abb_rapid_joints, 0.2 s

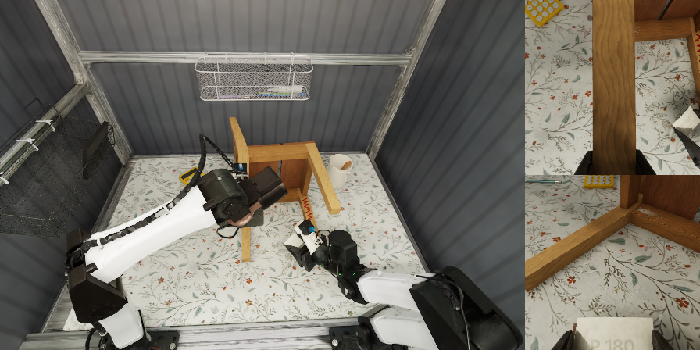R joints 24 72 8 38 -18 -9, 261 -130 81, 65 63 -42, 70 -72 0, 54. L joints -60 99 106 -79 -29 -57, 253 28 262, 55 1 -84, 2 -100 0, 28. Camera -121 -5 805, 68 -3 -73, -2 -100 2
T_ROB_R: MoveAbsJ [23.8,71.7,8.2,37.7,-18.2,-9.4], vmax, fine, tool0;
T_ROB_R: g_MoveTo 54.3;
T_ROB_L: MoveAbsJ [-60.2,99.4,105.9,-78.8,-28.8,-56.5], vmax, fine, tool0;
T_ROB_L: g_MoveTo 27.6;

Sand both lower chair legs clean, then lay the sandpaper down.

T_ROB_R: MoveAbsJ [12.5,65.0,5.8,29.1,-34.8,-18.8], vmax, fine, tool0;
T_ROB_R: g_MoveTo 50.1;
T_ROB_L: MoveAbsJ [-60.1,99.5,105.4,-78.4,-28.6,-56.5], vmax, fine, tool0;
T_ROB_L: g_MoveTo 19.0;
